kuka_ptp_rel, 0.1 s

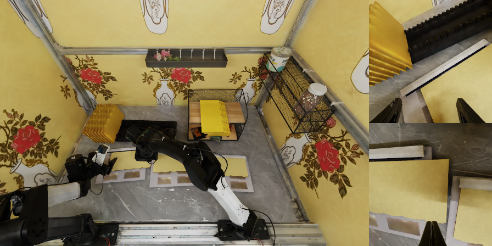R joints 54 135 117 -57 -2 53, 310 118 58, 13 24 -96, 3 -97 -23, 0. L joints 13 79 14 34 25 32, 328 308 63, 84 -24 -48, -40 -88 -27, 69. Camera -76 -70 799, 64 -1 -77, -3 -100 -1

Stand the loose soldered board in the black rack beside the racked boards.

R: PTP_REL {A1 -0.29, A2 0.26, A3 -0.13, A4 0.40, A5 -0.07, A6 -0.20}
L: PTP_REL {A1 0.27, A2 -0.04, A3 -0.26, A4 0.58, A5 0.33, A6 1.23}
